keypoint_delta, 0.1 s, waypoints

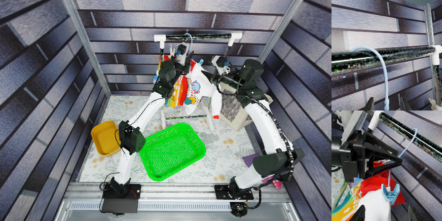R 203 362 556, -72 -1 69, 58 -54 60, 53. L 121 329 631, 53 -40 75, 84 12 -53, 32. Camera 865, 1 78 62, 100 -2 0

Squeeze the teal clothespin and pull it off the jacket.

R502499501503495505499500498 L507504509495502506502503501
